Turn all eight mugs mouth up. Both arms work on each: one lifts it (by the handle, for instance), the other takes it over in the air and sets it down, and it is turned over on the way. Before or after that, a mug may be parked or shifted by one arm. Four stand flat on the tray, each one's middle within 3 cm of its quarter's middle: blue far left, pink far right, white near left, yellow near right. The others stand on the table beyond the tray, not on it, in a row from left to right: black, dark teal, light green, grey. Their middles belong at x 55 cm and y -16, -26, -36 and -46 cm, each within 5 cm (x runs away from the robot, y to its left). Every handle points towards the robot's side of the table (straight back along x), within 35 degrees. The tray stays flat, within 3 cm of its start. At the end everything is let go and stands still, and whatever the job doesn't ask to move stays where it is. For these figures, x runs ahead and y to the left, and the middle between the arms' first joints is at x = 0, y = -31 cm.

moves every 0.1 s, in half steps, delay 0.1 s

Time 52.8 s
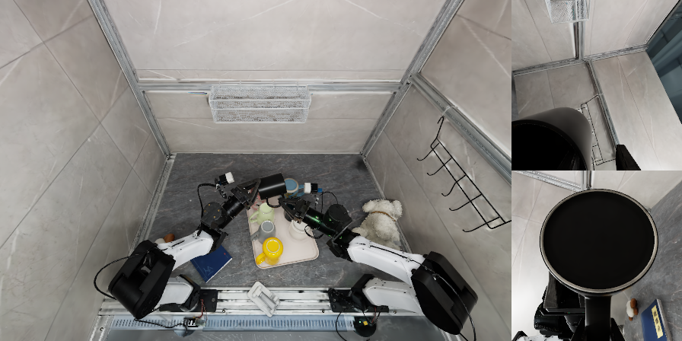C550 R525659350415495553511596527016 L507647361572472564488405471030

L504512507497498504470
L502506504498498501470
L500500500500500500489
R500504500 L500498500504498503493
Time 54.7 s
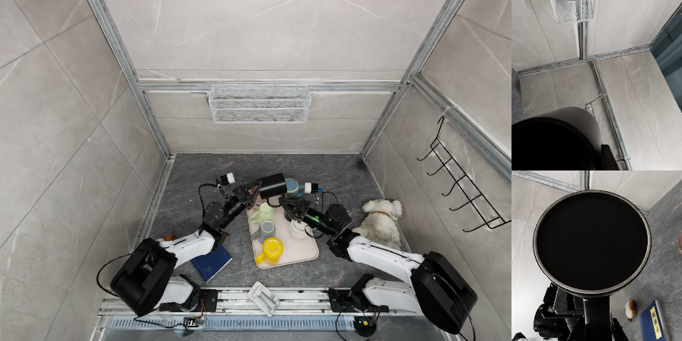C550 R526659350416495554509597523041 L509649362572476565495405469007

R499500498506500494500 L496492500492504486494
R499498498509500495500 L494490501490504485494
R499498498509500495500 L494490501490504485494
R516500487509498495500 L496490500490504485494
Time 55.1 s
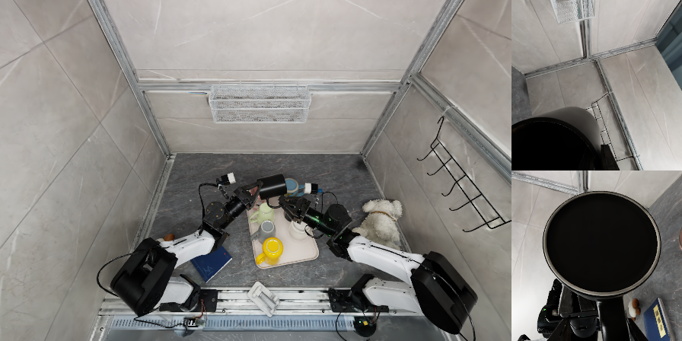C550 R526660350416495554510597524042 L509649362573476564496405469007

R532502476505498497500 L496490500492502486494
R553498472500494500500 L492490520492502498494
R565498472496488502500 L490490541492500511494
R553484497489482506500 L486492571490498528494
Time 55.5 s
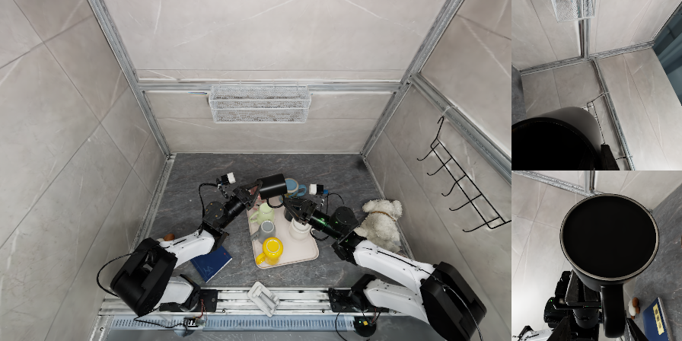C550 R533654347416489553507595531042 L507649364572477565495404473007

R533490514480474504500 L490486580491500534494
R507512517475476500500 L504486550493506526494
R499492528476474502492 L509494543493510529494
R498480535475474504492 L510504544488512533494
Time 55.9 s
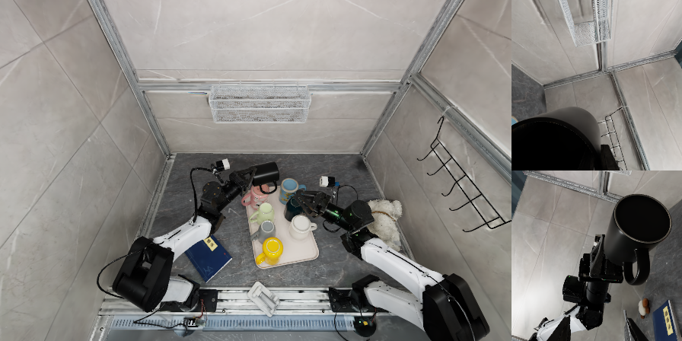C550 R538649350412487546501596529039 L503647376571490570510403477007

R500484538477478503495 L509500538491512530494
R500502525479484502500 L500494547493508533494
R497520506481488499500 L498494551492508536494
R497526504483494498500 L499498562490510541494
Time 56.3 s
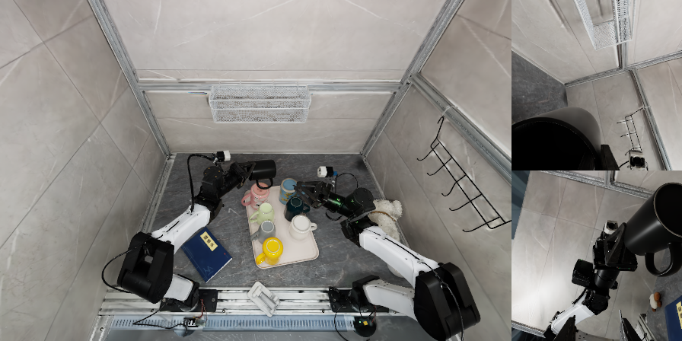C550 R538643353409486538496597526035 L502648386572507569526405482007

R500524509485498497500 L495502564490508546494
R501524511487500498500 L493514556488508550494
R502524512487500498500 L494522548484508551494
R502522512487502498500 L491532543483508552494
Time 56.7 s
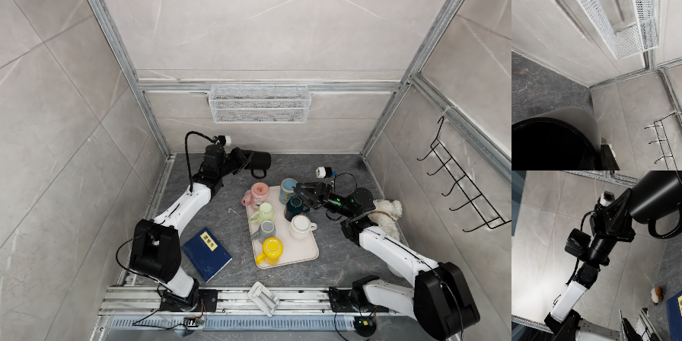C550 R538644353408487537496597524035 L500648400568526569548413486007

R500518509489502497500 L486538542483506552494
R500510504493500499500 L482546534482504555494
R499506503 L481550528482504555494
L479554520482504555494
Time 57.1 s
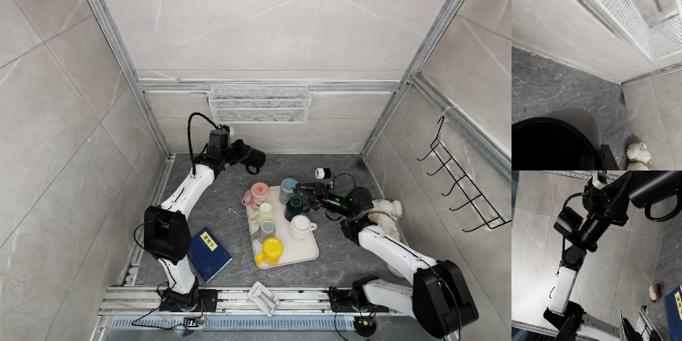C550 R538647354408489538496598519035 L498654409558547566569428491007

L478556514483504554494
L479560507483502554494
L480564501482502555494
L479566500482502555494
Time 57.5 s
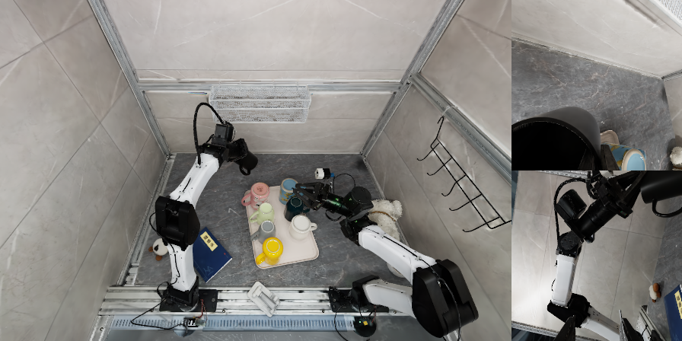C550 R538647354408489538496598519035 L493663415542565563586448497007

L484568495482504555494
L484572491482504555494
L480574488482502555494
L484578495483500552494
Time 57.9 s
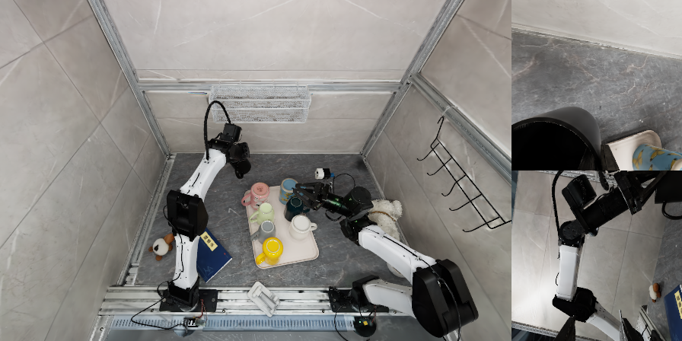C550 R538647354408489538496598519035 L490674417524578558596472498007

L489578501485500549494
L492566502488500541494
L496558500489500531494
L499544498492500523494
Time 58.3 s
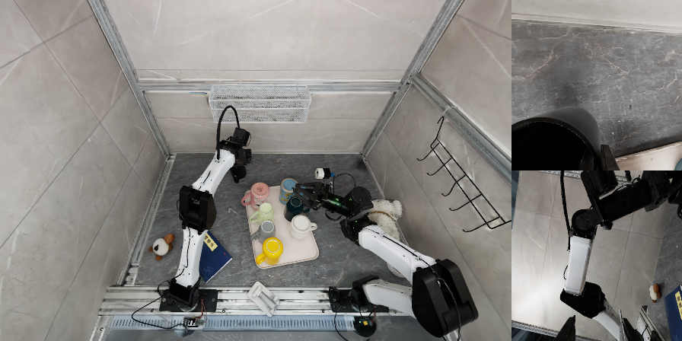C550 R538646354408489538496598520035 L489687420508584553600491499007

L501530502495500516494
L503522501496500514494
L506518499497500511494
L507516496497500511494
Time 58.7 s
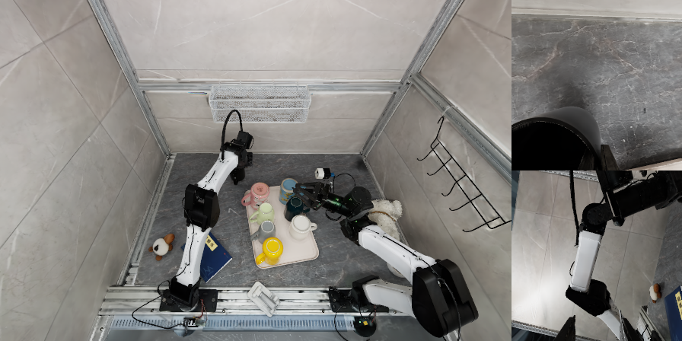C550 R538646354408489538496598520035 L489692422504585552600496500007

L507514496496502509494
L507512496498502508494
L507512496498500508494
L506512494498500508494
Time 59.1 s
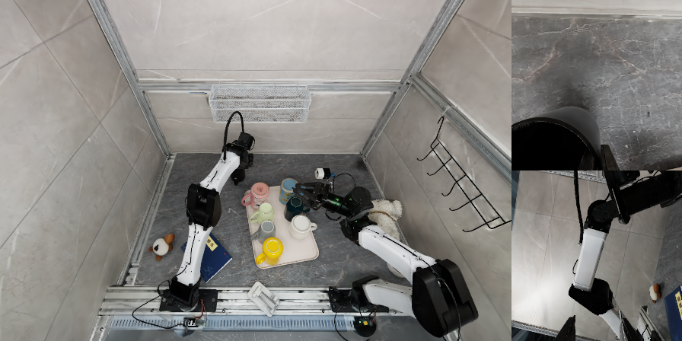C550 R538646354408489538496598520035 L489694423503586552600497500007

L506510494498500508494
L507506492497500506494
L507500492498500505494
L505494493
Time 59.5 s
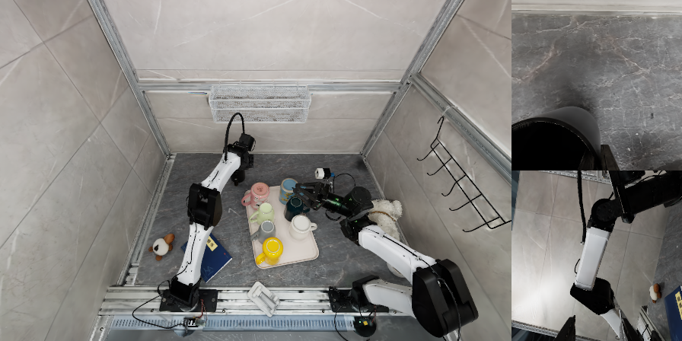C550 R538646354408489538496598520035 L490696423502586551600498500007

L506494490498500505494
L506494490498500505494
L503496489498500505494
L501502488496500505494
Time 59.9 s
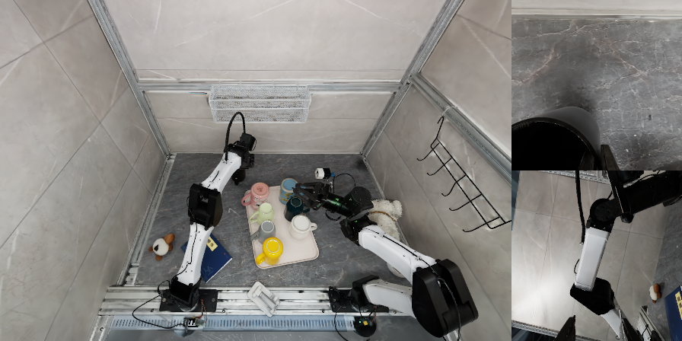C550 R538646354408489538496598520035 L491695423501585553600499499007

L495506491495500503494
L494504494
L495504498
L496504500
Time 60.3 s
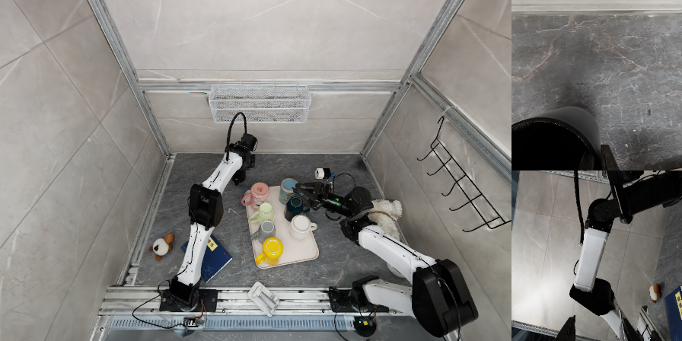C550 R538646354408489538496598520035 L491695422500586551600500499007

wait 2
L502512499
L502520499
L501528497
L501528497
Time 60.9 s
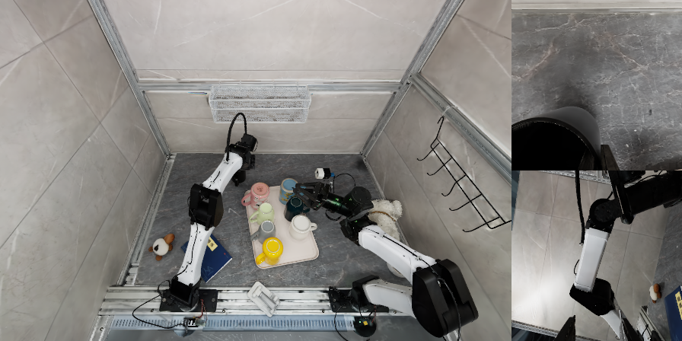C550 R538646354408489538496598520035 L491698422500587550600501499007

L502518499
L502504504
L503500505506500499494
L502502504506500499494
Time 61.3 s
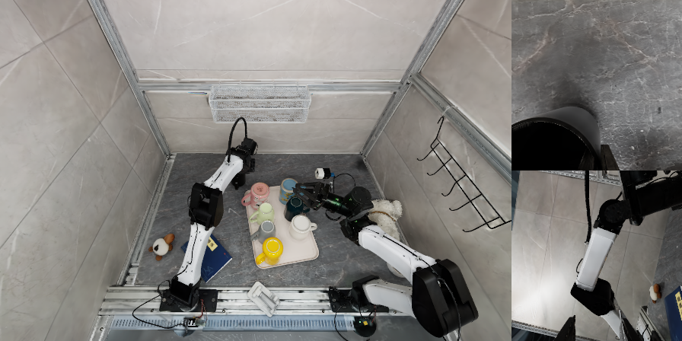C550 R538646354408489538496598520035 L491702421499587548600501499007

L501496502
L498496501
L497496495
L498498492
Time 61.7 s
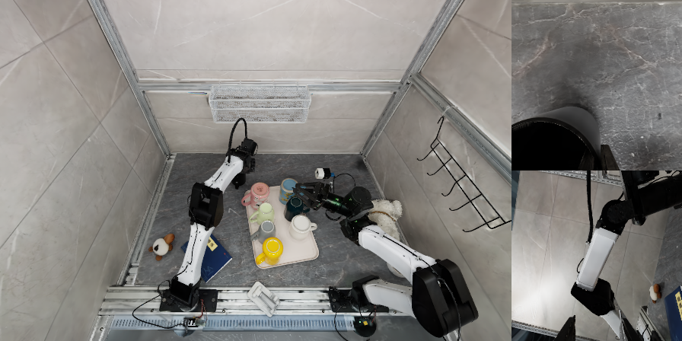C550 R538646354408489538496598520035 L491702422499586551600501500007

L498498492
L498496492
L499498494
L499498494
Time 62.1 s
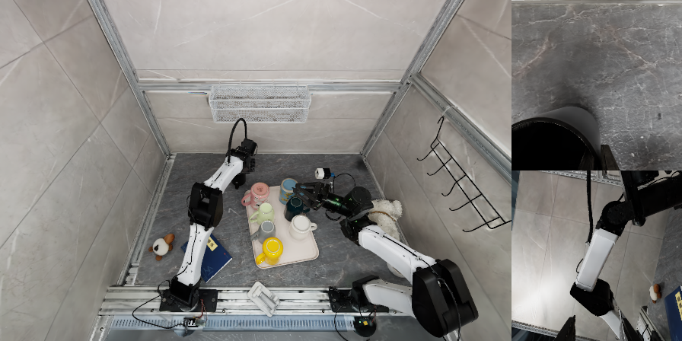C550 R538646354408489538496598520035 L491702422499586551600501500007

L499498494
L499498494
L499498494
L499498494
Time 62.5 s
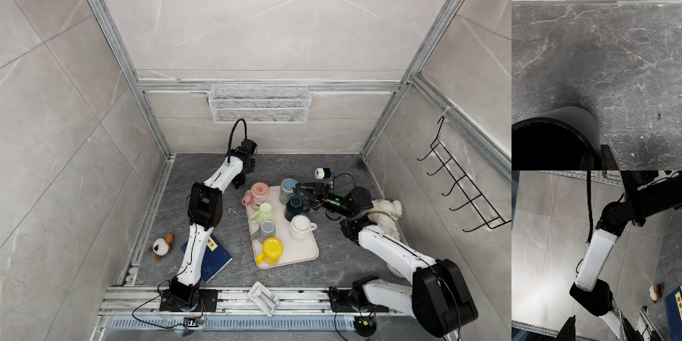C550 R538646354408489538496598520035 L491702422500586551600501500007

L499498494
L500498496
L500498496
L498498496
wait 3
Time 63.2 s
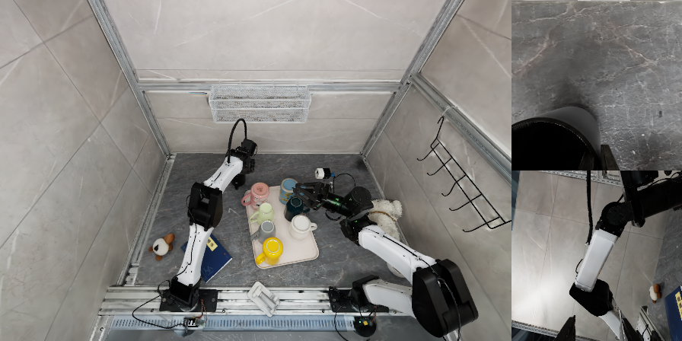C550 R538646354408489538496598520035 L490702422499586551600501499007

hold
hold
L501498502499500498528
L503498501501500497528
L504498503501500497521
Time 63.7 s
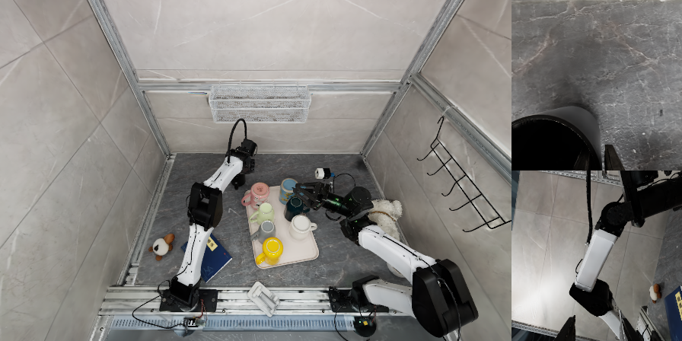C550 R538646354408489538496598520035 L490702421499587550600502499033

L505498504
L505500504
L505500504
L504482500
L504464495
L504434478502504499500
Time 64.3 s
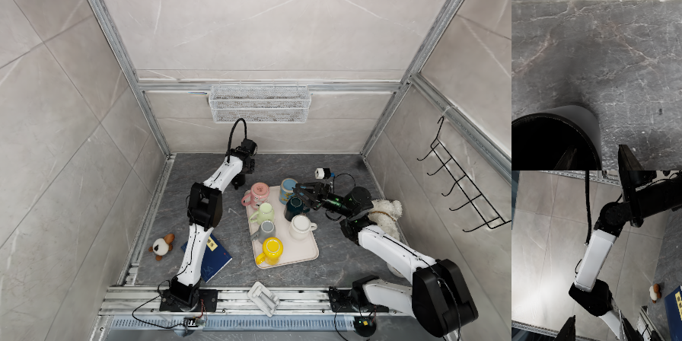C550 R538646354408489538496598520035 L490701421499586551600501499034

L502412461502510499500
L506420438503516496508
L510442425503520496508
L512484412499524498505
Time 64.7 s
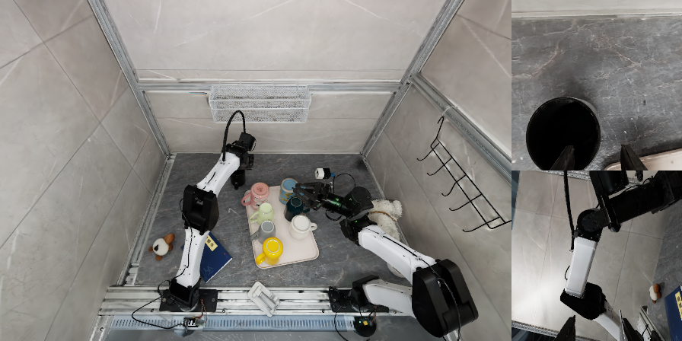C550 R538646354408489538496598520035 L489685414503584554600499495041

L518508418502526499500
L520518419502526499500
L520512422505528497500
L520502444506522494500
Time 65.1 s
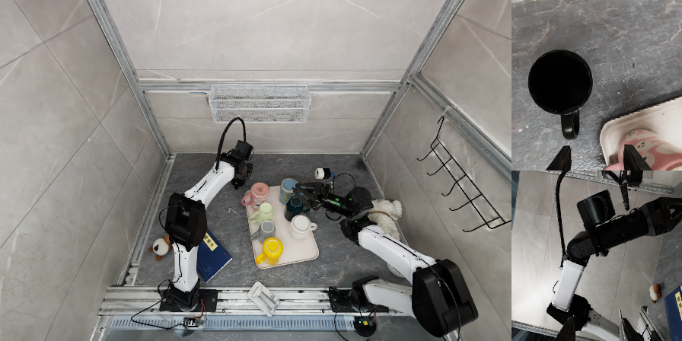C550 R538646354408489538496598520035 L490686398509585552598500483042

L520498444508522494500
L520502440508522494500
L518512427505524497500
L520510422505526497500
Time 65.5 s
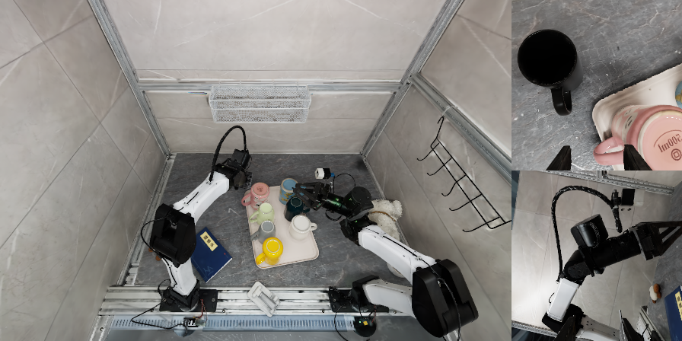C550 R538646354408489538496598520035 L491684386516583553596499473042

L520508423506526494500
L519512417506526494500
L516514441504520495500
L517518443504522495500
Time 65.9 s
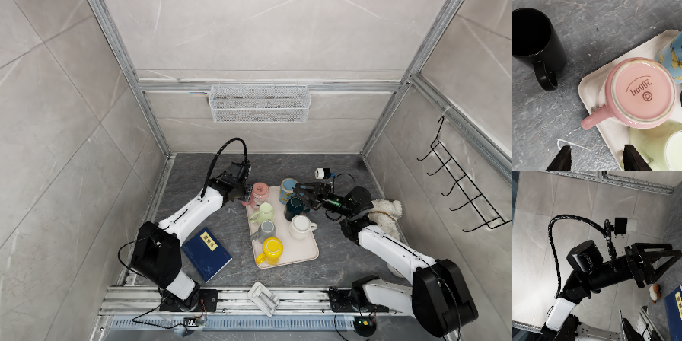C550 R538646354408489538496598520035 L492683373525581554592498461042

L517522439504522498500
L516528419504526498500
L516520437501520497500
L515518438503520496500
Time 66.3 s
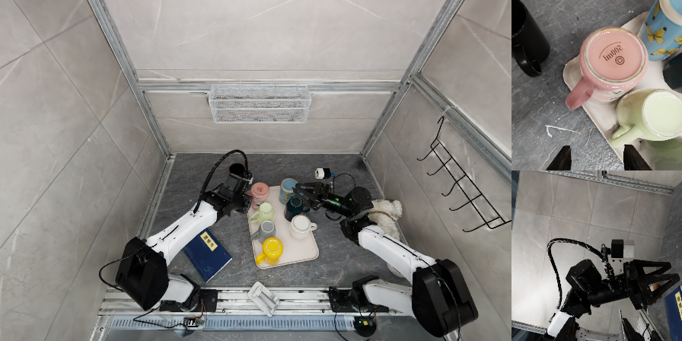C550 R538646354408489538496598520035 L494684362531579553588498452042

L517524434503522496500
L516536415502526499500
L514528433501520497500
L515526438501520497500
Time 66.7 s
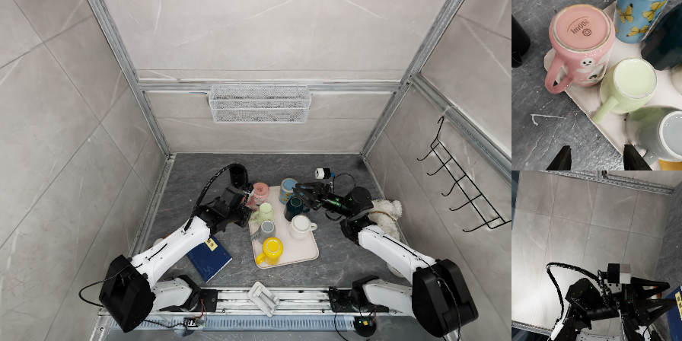C550 R538646354408489538496598520035 L495685350538577552582498443042

L513530434501520497500
L515538417502524499500
L511534435500518500500
L512532437502518499500
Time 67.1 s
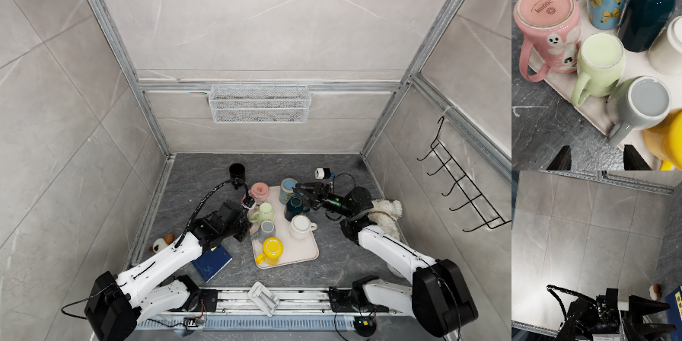C550 R538646354408489538496598520035 L496687338546574549575498434042

L511536435502518499500
L509544418500520500500
L507536440500514500500
L505534445500512500500
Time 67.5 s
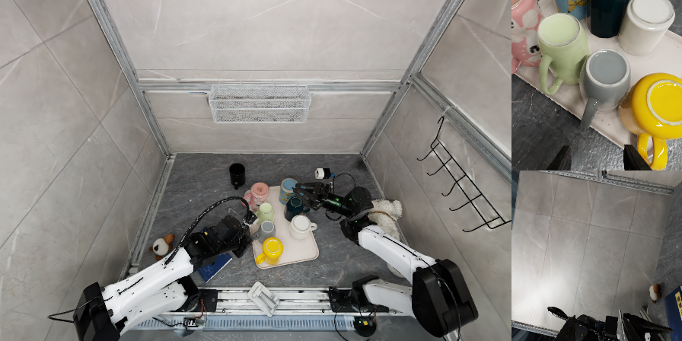C550 R538646354408489538496598520035 L498690326554572544566498425042

L502538444499510503500
L502542440499510503500
L500536453499506503500
L496536466498502505500
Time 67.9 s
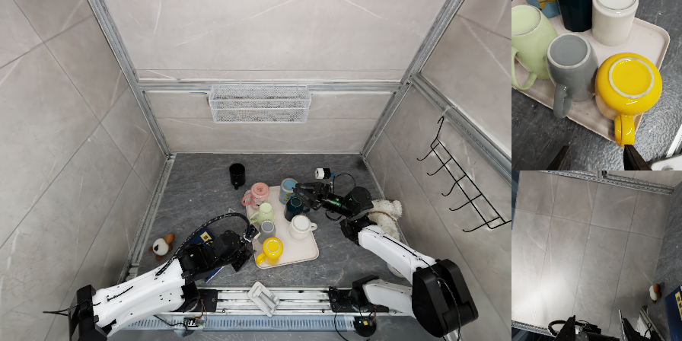C550 R538646354408489538496598520035 L500692316559570541559498419042

L495536473498500505500
L494536476497500506500
L494536480497500506500
L493532483497500506500
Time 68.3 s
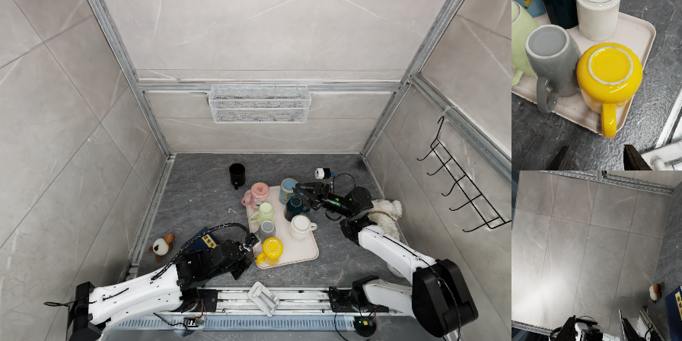C550 R538646354408489538496598520035 L500693312561569540556498417042

L493532483498500508500
L493532483498500508500
L494534485498500508500
L492534489498498508500
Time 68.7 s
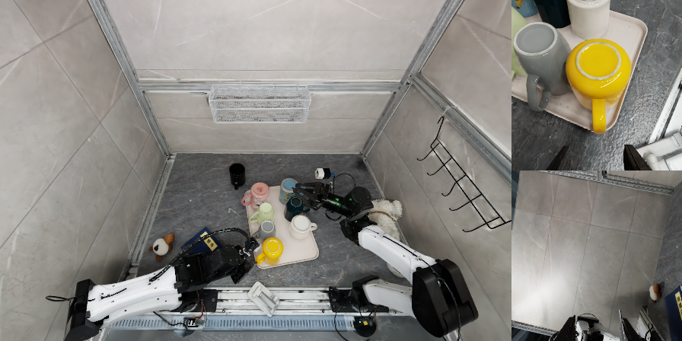C550 R538646354408489538496598520035 L500694309562568538554498416042

L493532495498496508500
L493528499498496508500
L492526502498496508500
L492526502498496508500
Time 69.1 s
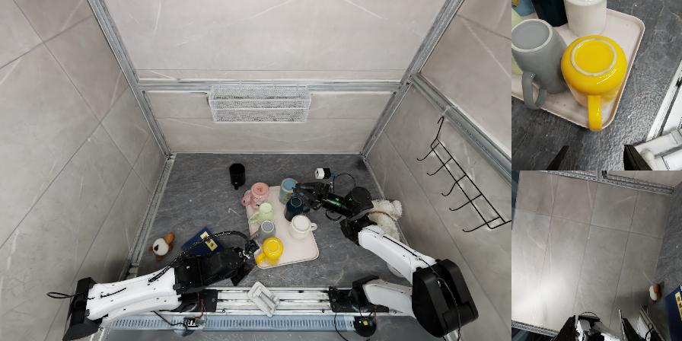C550 R538646354408489538496598520035 L500694308563568538553498416042

L492526502498496508500
L494522501498496505500
L497514499
L500508500
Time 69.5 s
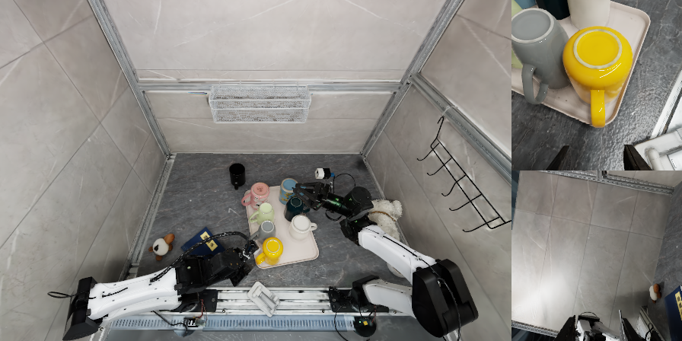C550 R538646354408489538496598520035 L499697308560570539555499417042

hold
hold
hold
hold
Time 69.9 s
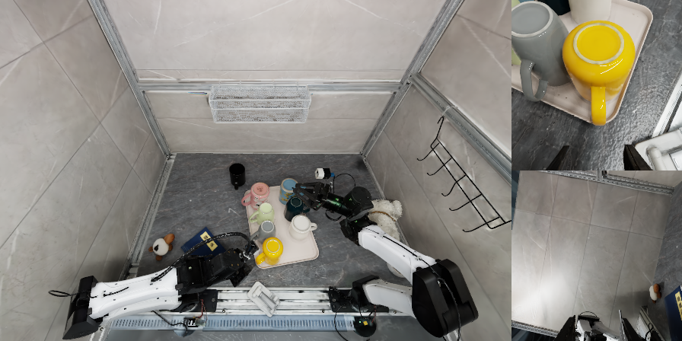C550 R538646354408489538496598520035 L499697308560570539555499417042

hold
hold
hold
hold
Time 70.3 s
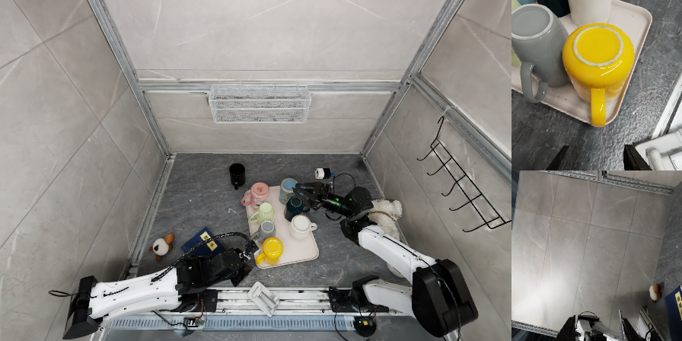C550 R538646354408489538496598520035 L499697308560570539555499417042

L513514507
L523526513
L529532516
L528520515
L530506514502502492500
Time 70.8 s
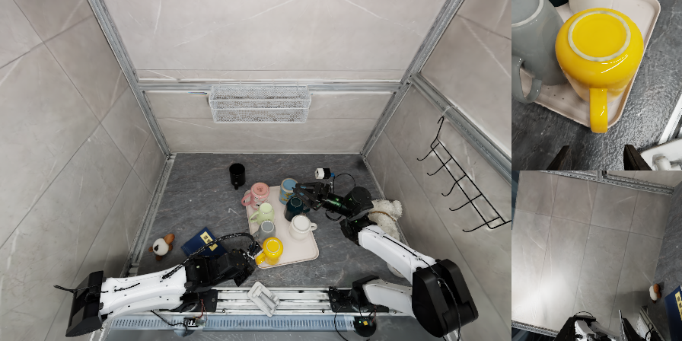C550 R538646354408489538496598520035 L502704310556573539556501417042

L528500510502504490500
L525500509501504493500
L520504508500504496500
L519504506500504496500
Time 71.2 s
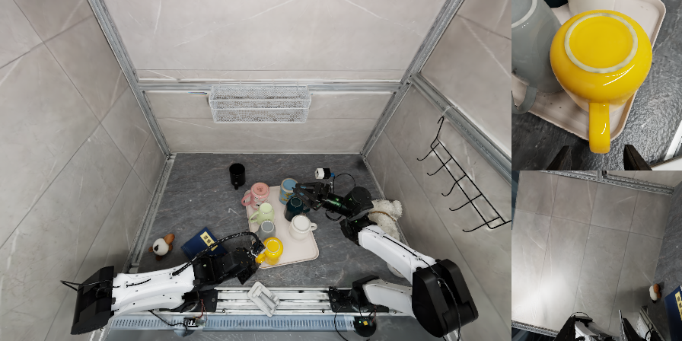C550 R538646354408489538496598520035 L505705312558572539557500418042

L519506506500504496500
L516506505501504497500
L513502502501504497500
L510498502501504497500
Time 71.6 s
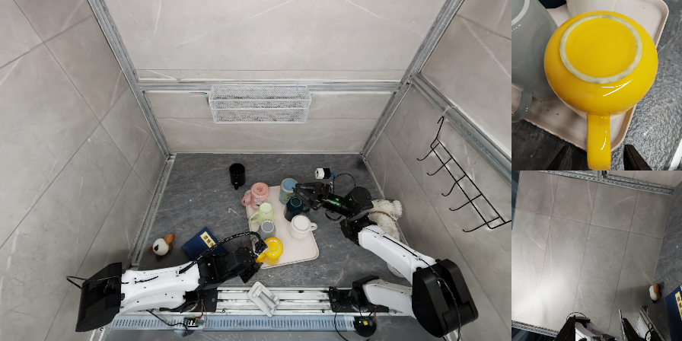C550 R538646354408489538496598520035 L507707313558571539557500418042

L506496499
L504498498
hold
hold
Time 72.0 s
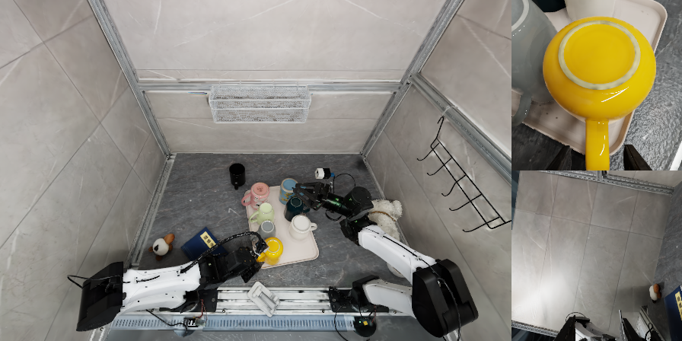C550 R538646354408489538496598520035 L507707313559571540557500418042

L502500499499504498460
L502500499500504500460
L502500499500502500480
L501500497500502500486
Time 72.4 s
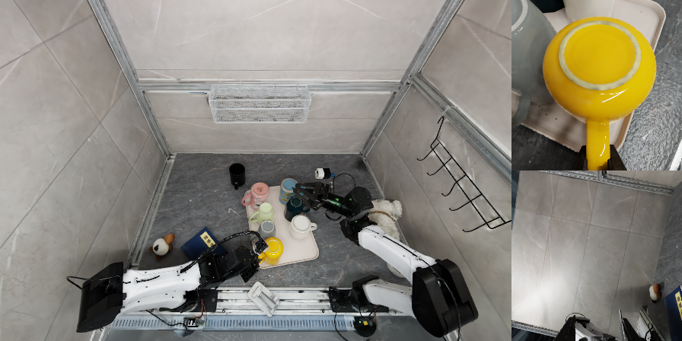C550 R538646354408489538496598520035 L507707313559571539556499417015

L499500498500502500486
L499500498500502500486
L505484497
L509468495
L518436495497498495490
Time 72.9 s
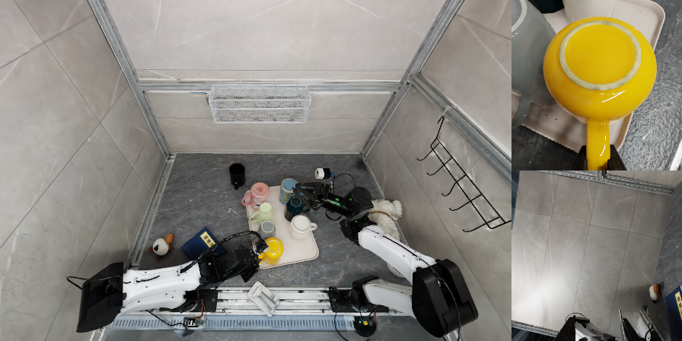C550 R538646354408489538496598520035 L507706313559571539555499417015

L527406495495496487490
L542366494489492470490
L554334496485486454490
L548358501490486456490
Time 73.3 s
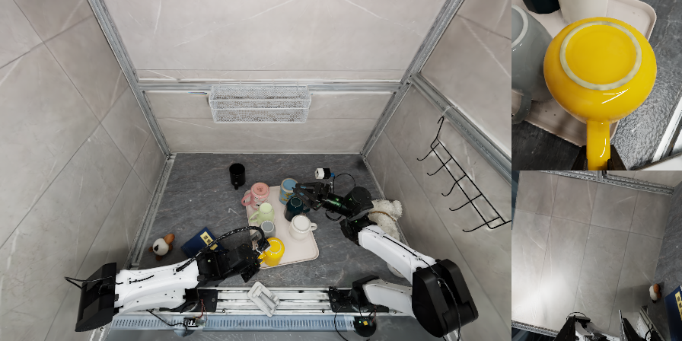C550 R538646354408489538496598520035 L509697311559573534556494417015

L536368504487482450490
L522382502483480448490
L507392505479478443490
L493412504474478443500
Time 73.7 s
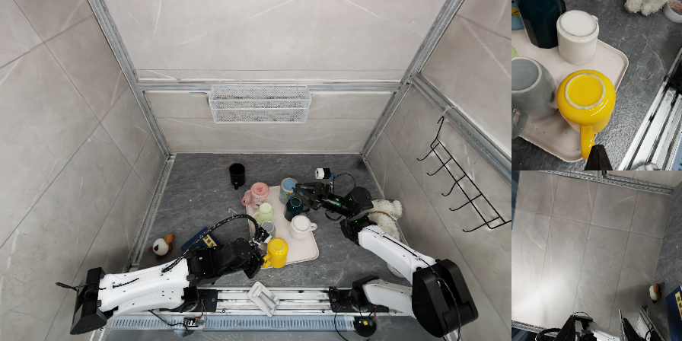C550 R538646354408489538496598520035 L512681311572560535558476422000

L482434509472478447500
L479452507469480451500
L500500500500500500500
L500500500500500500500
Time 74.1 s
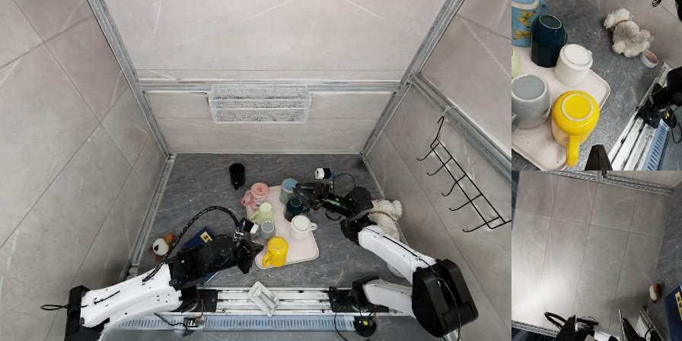C550 R538646354408489538496598520035 L508672312580545538558456431000

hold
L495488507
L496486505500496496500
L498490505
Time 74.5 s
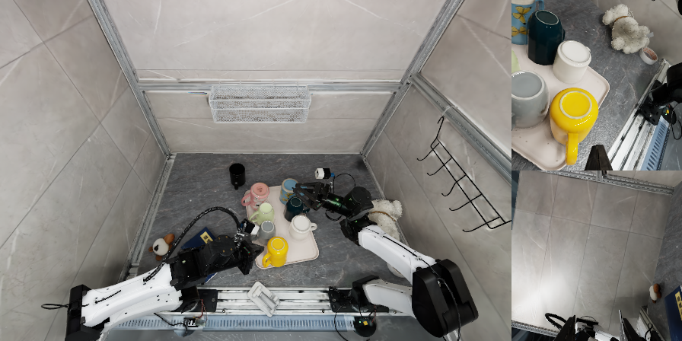C550 R538646354408489538496598520035 L510674312580548536557459429000

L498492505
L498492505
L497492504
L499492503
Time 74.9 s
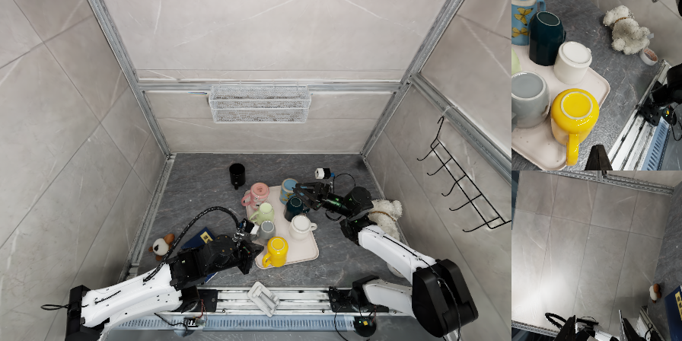C550 R538646354408489538496598520035 L509674312580548537557459429000

L499492503
R504498500498502496500 L496508497499498507540
R507498501 L494522494500500516540
R512494501495504496500 L493540490501500527527
R515486499497506495500 L491554487501502536500
